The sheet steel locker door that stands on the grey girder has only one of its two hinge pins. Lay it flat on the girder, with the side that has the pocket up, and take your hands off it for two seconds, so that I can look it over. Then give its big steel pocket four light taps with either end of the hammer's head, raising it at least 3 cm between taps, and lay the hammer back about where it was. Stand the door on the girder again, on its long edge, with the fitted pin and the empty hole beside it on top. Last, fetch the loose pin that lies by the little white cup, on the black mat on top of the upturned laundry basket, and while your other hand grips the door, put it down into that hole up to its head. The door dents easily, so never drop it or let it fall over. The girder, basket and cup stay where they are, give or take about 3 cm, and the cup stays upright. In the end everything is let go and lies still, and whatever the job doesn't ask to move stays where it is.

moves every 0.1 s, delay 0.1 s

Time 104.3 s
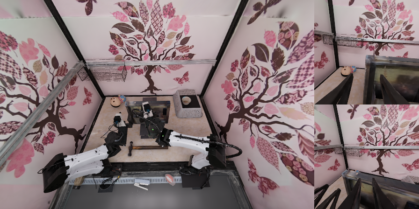C549 R478629355466489594594497533026 L443643360500478597600498500061

L501517501496500508500
L502515501496500507500
L502510501497500504500
L502505501
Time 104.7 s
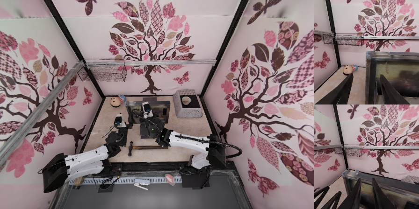C549 R478629355466489594594497533026 L443646360500480598600503501061

L501503500
L501502500
hold
hold
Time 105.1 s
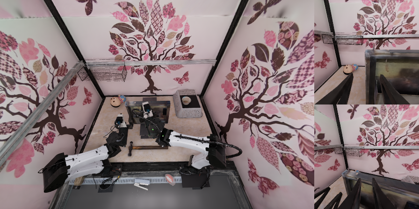C549 R478629355466489594594497533026 L444648360501482598600505500061

hold
hold
hold
hold
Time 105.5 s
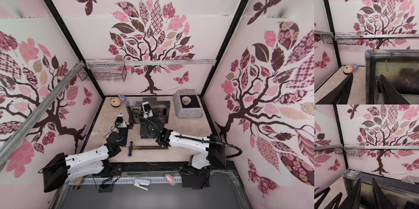C549 R478629355466489594594497533026 L444648360501482598600505500061

hold
hold
hold
hold
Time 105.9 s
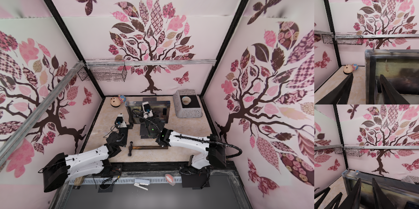C549 R478629355466489594594497533026 L444648360500482598600505501061

hold
hold
hold
hold
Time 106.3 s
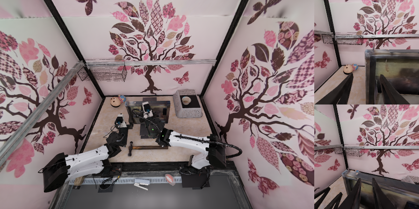C549 R478629355466489594594497533026 L444648360500482598600505501061

done
